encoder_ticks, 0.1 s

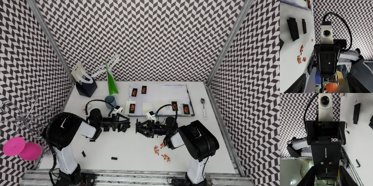R joints 25 106 28 78 -65 91, 250 -18 141, 0 100 -1, -3 -1 -100, 38. L joints -18 107 32 74 71 -90, 280 46 140, 1 -100 -1, 3 -1 100, 72. Camera -102 -61 881, 64 5 -77, 6 -100 -2
2335,3252,2363,2940,1313,3087,38,1841,3267,2410,2892,2861,1027,72

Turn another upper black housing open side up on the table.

2335,3254,2363,2953,1314,3088,35,1841,3265,2410,2897,2865,1026,71
